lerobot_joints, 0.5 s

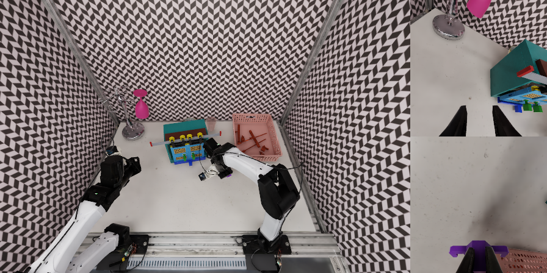R joints 36 101 75 -55 12 -82, 308 -127 88, 24 -8 -97, 87 46 17, 14. L joints -12 46 38 -22 -11 -34, 296 276 207, 87 1 -50, 25 -88 41, 29. Camera -119 -55 878, 64 1 -77, 0 -100 -1
{"right_j1.pos": 35.6, "right_j2.pos": 100.6, "right_j3.pos": 75.1, "right_j4.pos": -55.3, "right_j5.pos": 12.0, "right_j6.pos": -82.5, "right_grip.pos": 15, "left_j1.pos": -11.7, "left_j2.pos": 46.2, "left_j3.pos": 37.8, "left_j4.pos": -22.0, "left_j5.pos": -10.9, "left_j6.pos": -33.7, "left_grip.pos": 30}

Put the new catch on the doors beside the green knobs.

{"right_j1.pos": 37.7, "right_j2.pos": 92.7, "right_j3.pos": 74.8, "right_j4.pos": -44.8, "right_j5.pos": 8.1, "right_j6.pos": -60.2, "right_grip.pos": 0, "left_j1.pos": -11.2, "left_j2.pos": 45.8, "left_j3.pos": 37.8, "left_j4.pos": -22.2, "left_j5.pos": -9.8, "left_j6.pos": -33.3, "left_grip.pos": 31}
